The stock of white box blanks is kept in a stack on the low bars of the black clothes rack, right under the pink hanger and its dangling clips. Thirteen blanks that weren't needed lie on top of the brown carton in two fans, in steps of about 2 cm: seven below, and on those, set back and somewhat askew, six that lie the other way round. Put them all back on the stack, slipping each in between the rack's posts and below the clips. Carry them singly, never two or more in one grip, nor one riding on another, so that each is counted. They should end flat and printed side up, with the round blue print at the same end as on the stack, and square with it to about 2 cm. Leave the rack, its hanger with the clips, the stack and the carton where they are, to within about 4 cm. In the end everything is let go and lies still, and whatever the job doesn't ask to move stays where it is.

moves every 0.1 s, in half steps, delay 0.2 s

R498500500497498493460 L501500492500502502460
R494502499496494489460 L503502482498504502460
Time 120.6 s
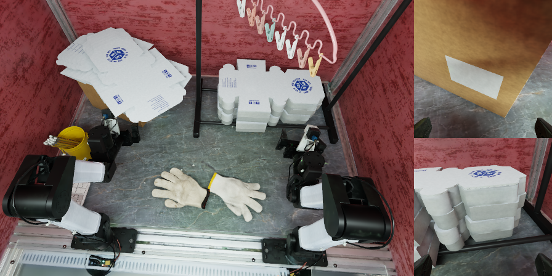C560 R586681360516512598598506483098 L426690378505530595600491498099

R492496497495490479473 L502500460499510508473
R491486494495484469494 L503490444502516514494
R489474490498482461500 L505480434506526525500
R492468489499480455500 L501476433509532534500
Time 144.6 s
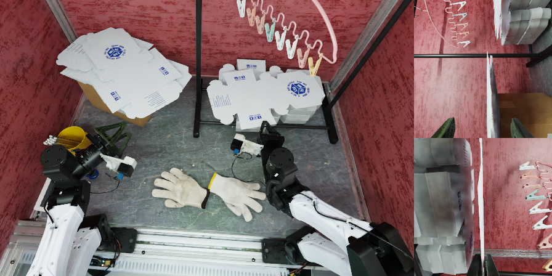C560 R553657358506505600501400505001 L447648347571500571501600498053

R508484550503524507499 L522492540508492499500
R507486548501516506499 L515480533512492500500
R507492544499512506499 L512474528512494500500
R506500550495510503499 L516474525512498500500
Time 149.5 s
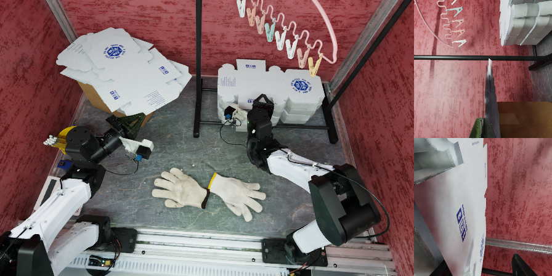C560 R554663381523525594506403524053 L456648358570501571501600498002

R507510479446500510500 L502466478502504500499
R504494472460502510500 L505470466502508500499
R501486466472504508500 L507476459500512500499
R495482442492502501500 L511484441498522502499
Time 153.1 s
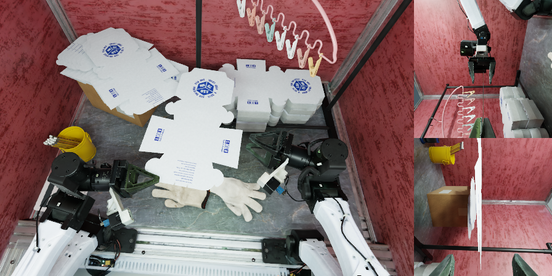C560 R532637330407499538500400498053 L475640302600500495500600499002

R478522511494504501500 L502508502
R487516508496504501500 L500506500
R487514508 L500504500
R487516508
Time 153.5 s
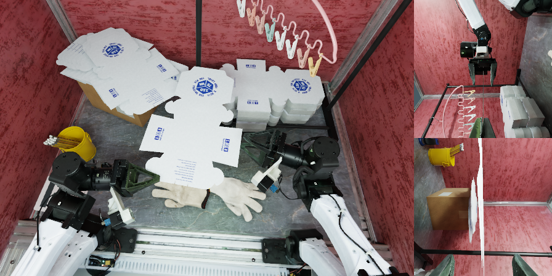C560 R528638331407499536501400500053 L475641303600500496500600500002

R483516505
R483514505
R489512504
R495512503
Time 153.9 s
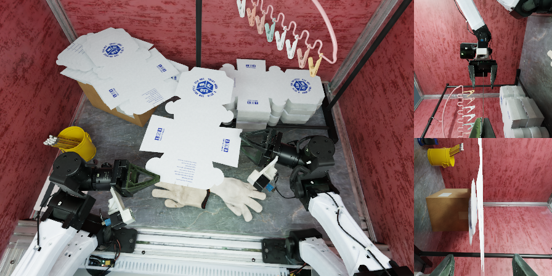C560 R526639331407499536501400500053 L475641303600500496500600500002

R498510502
R498510502
R498510500
R498510500
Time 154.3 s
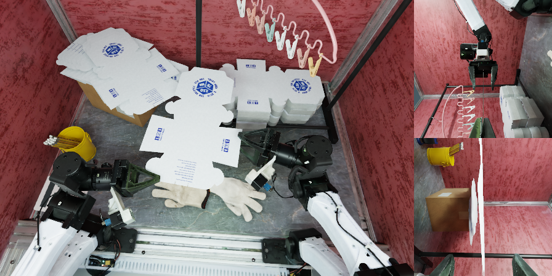C560 R525639332407499537501400500053 L475641303600500496500600500002

R498510500
R500510498
R500510498
R500506498
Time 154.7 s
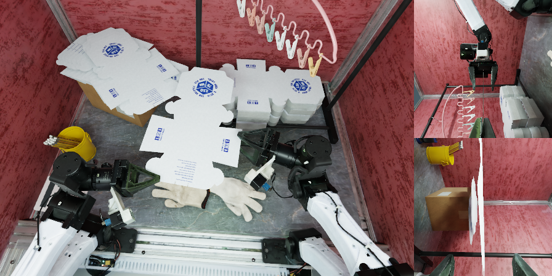C560 R525640332407499538501400501053 L475641303600500496500600500002

hold
hold
hold
hold
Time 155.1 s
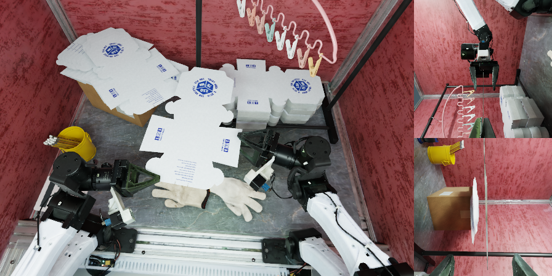C560 R525640332408499538501400501053 L475641303600500496500600499002

hold
hold
hold
hold
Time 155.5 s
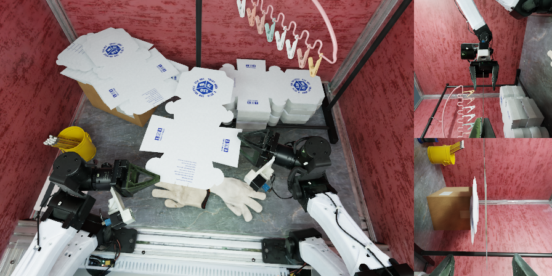C560 R525640332408500538501400501053 L475641303600500496500600499002

R500500500500498500460
R500500500500498500460
R500500500500498500464
R500500500500498500485
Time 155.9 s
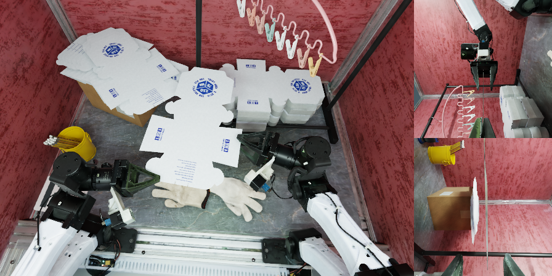C560 R525641332408500538501400501014 L475641303600500496500600499002

hold
hold
hold
hold
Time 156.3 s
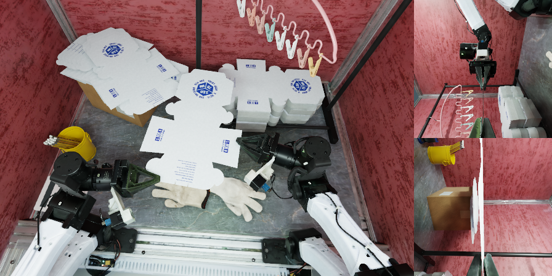C560 R525641332408500538501400501001 L475641303600501496499600498002

hold
hold
hold
hold
L500498500502500498540
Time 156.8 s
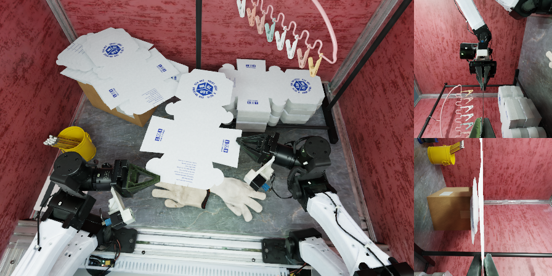C560 R525641332407499538501400501001 L475641303600501496499600498002

L500498500502500498540
L500500500500500500540
R502496500 L500504500496500501515
R502496502 L500506500494500501508
R502496502 L500506500
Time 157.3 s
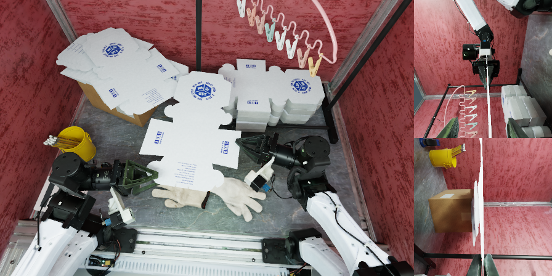C560 R525641332407500536501400502001 L475640303600500496500600501053

R502496502 L500506500
R502496502 L500506500
R502496500 L495506495496504501500
R500496500 L487506490496506501500
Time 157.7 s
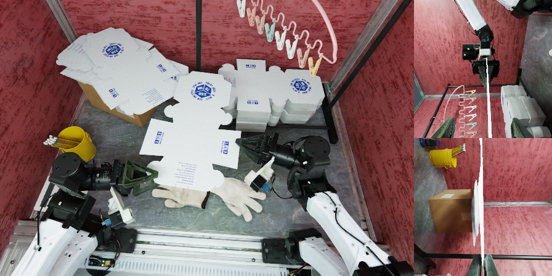C560 R525641332407500536501400502001 L475640303600500496500600500054

R509498497 L476506496496502501500
R517500497498504500499 L469504503496496501500
R532506503498514500499 L467504517498482502500
R543512509496522499499 L469502527498472500500
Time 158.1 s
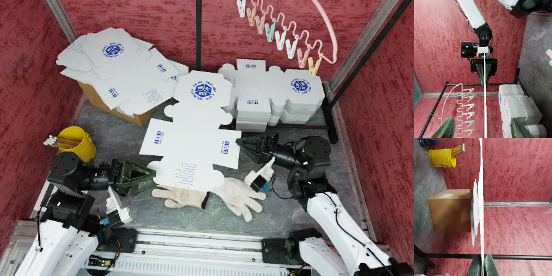C560 R525640332407499537501400501001 L472641304600500499500600498054

R547520522496534501499 L474500536500466500500
R547526534494546501499 L477500543502462500500
R546526544494554501499 L472502548500462500500
R549524550496558501499 L466500547504460501500
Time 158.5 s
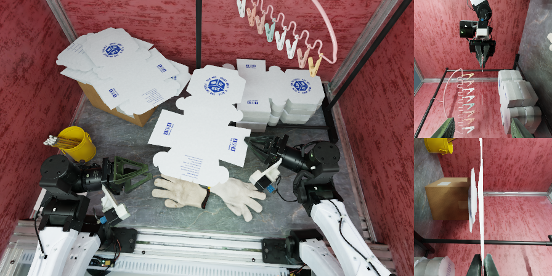C560 R532640333413499550501400500001 L468641309599500514500600497054

R550524555496562501499 L456500550506462501500
R550528555496562501499 L448500548506464501500
R550524553498564502499 L440504555508464501500
R555520551502564502499 L438502557510466504500
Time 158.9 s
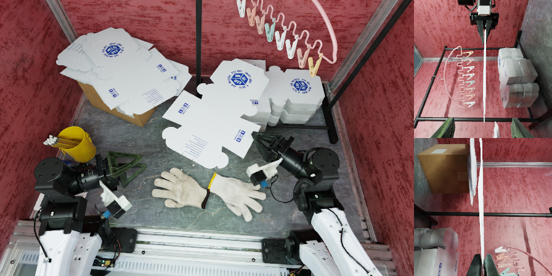C560 R538642339430498571502400500001 L461642318594500535500600498054

R555516547502562502499 L442502562510468504500
R557512546504562503499 L445502566510466504500
R557506548508562503499 L456504574512464504500
R557506548507564505499 L460504583514460504500
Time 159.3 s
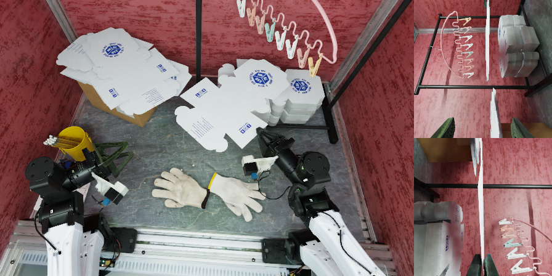C560 R544645344452500588502400501001 L451643328585500552501600497054

R557504546509566506499 L466504588516462503500
R556498543511566506499 L470506586516466503500
R554496541511566506499 L473504581515470505500
R550496540511566508499 L476498575515474505500
